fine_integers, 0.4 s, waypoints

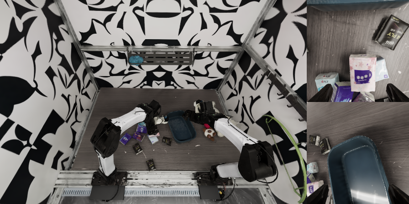R 348 -193 142, 52 34 -78, -2 -91 -41, 87. L 286 51 99, 6 -24 -97, -97 -22 0, 76. Camera -124 64 897, 62 -1 -78, 0 -100 1
34779,-19255,14177,-26307,1837,-7296,8720,28557,5061,9904,23245,-18540,2929,7643

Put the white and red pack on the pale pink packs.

34779,-19255,14178,-26307,1836,-7297,8720,27969,5160,7420,23428,-18314,2648,7577
